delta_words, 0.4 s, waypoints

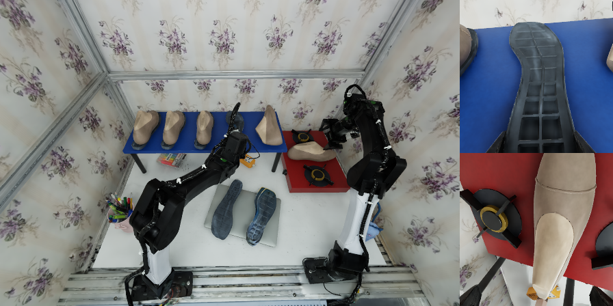R 438 604 597, -19 93 32, 1 32 -95, 94. L 22 577 548, 7 42 91, 100 1 -9, 54. Camera 789, 1 76 65, 100 -1 0

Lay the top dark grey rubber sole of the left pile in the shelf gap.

R down 3 near 1 tipaway 0 open 1 L up 1 tipaway 0 open 21
